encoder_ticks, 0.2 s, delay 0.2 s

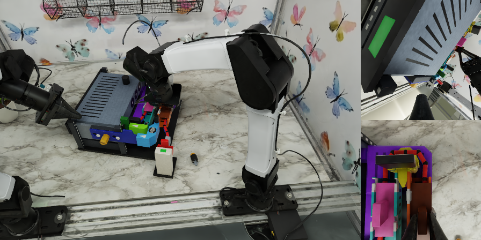R joints 47 101 75 -50 26 59, 307 -81 125, 47 -12 -88, -26 -97 0, 18. L joints -2 79 56 -60 45 -31, 236 177 165, 6 -71 -70, 40 -63 67, 0. Camera -307 -70 685, 69 -6 -72, -10 -100 -1
2582,3195,2900,1481,2341,2714,18,2025,2944,2686,1366,2565,1700,0

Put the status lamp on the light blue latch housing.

2629,3126,2930,1366,2354,2756,23,2025,2944,2686,1366,2565,1700,0
